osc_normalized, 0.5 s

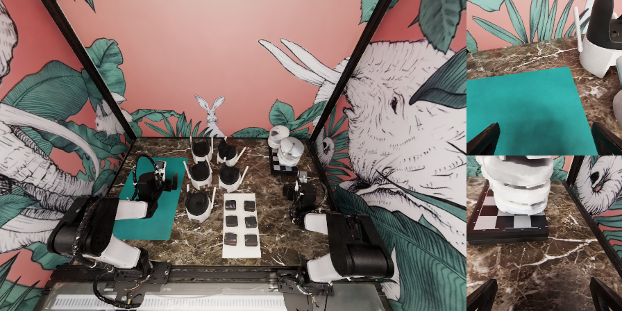R 379 -331 65, 87 -20 -45, -15 -98 13, 97. L 394 318 76, 91 4 -41, -1 -99 -13, 97. Camera -56 -34 795, 64 3 -77, 6 -100 1

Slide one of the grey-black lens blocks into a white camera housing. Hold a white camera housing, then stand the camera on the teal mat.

[-0.101, 0.197, 0.043, 0.079, 0.183, 0.052, -0.37, -0.061, -0.114, 0.257, -0.034, 0.045, -0.053, 0.06]
